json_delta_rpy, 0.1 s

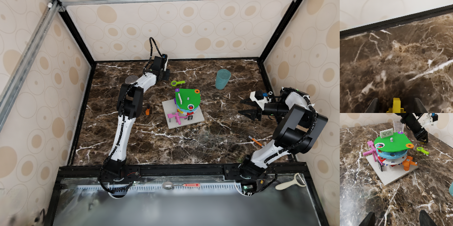R 272 -294 177, 35 86 -37, 93 -37 1, 56. L 621 82 26, 67 -23 -71, -32 -95 1, 41. Camera -150 43 923, 47 1 -88, -2 -100 -2

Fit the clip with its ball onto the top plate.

{"left": {"position": {"x": -0.1, "y": -0.5, "z": -0.1}, "grip": 0.43}}
